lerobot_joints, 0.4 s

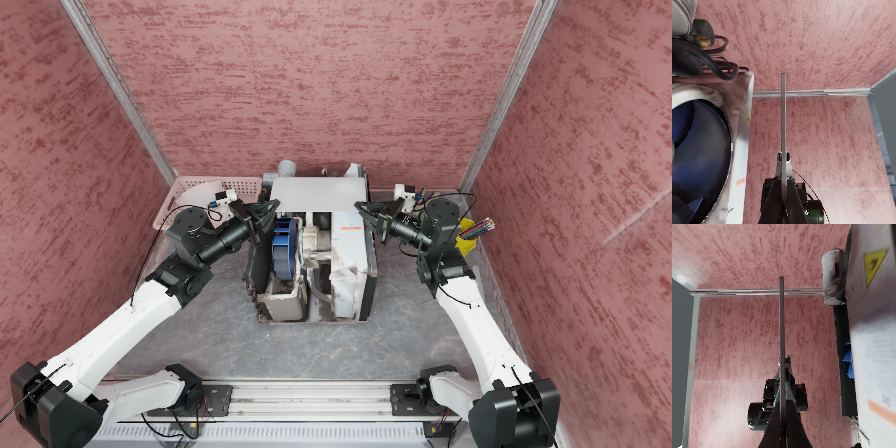R joints 11 65 58 9 -46 91, 326 -120 381, 55 83 0, -1 0 -100, 3. L joints -28 66 58 9 16 -90, 332 71 381, 72 -70 0, 0 0 100, 3. Camera -121 -68 885, 62 0 -79, 0 -100 0
{"right_j1.pos": 10.7, "right_j2.pos": 65.4, "right_j3.pos": 57.8, "right_j4.pos": 9.0, "right_j5.pos": -46.3, "right_j6.pos": 91.5, "right_grip.pos": 3, "left_j1.pos": -28.5, "left_j2.pos": 65.9, "left_j3.pos": 58.2, "left_j4.pos": 8.6, "left_j5.pos": 16.0, "left_j6.pos": -90.3, "left_grip.pos": 3}

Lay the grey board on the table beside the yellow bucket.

{"right_j1.pos": 10.9, "right_j2.pos": 65.5, "right_j3.pos": 57.8, "right_j4.pos": 9.4, "right_j5.pos": -44.6, "right_j6.pos": 91.4, "right_grip.pos": 0, "left_j1.pos": -28.5, "left_j2.pos": 65.9, "left_j3.pos": 58.0, "left_j4.pos": 8.7, "left_j5.pos": 16.3, "left_j6.pos": -90.1, "left_grip.pos": 0}
